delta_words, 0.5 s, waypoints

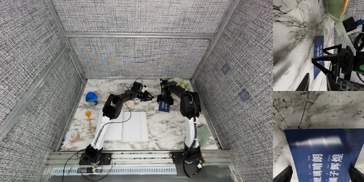R 262 854 569, 2 100 0, 97 -2 -23, 91. L 149 818 603, 92 38 -1, 38 -92 -10, 28. Camera 868, 1 77 64, 100 -2 0

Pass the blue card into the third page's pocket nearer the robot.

R down 10 near 6 tipnear 2 tipright 1 close 6 L left 2 down 3 near 2 ccw 1 close 1
